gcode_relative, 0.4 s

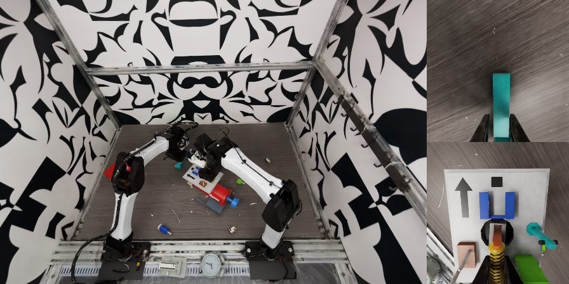R 257 -49 201, 13 22 -97, 84 -55 -1, 13. L 456 117 29, 19 -8 -98, -45 -89 -1, 21. Camera -133 -87 921, 62 1 -78, 0 -100 -2

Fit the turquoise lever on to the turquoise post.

T1 G91 G1 X0.0 Y0.0 Z0.0 A0.0 B0.0 C0.0 S0.0
T2 G91 G1 X0.5 Y1.6 Z1.2 A0.2 B-0.1 C0.0 S0.0
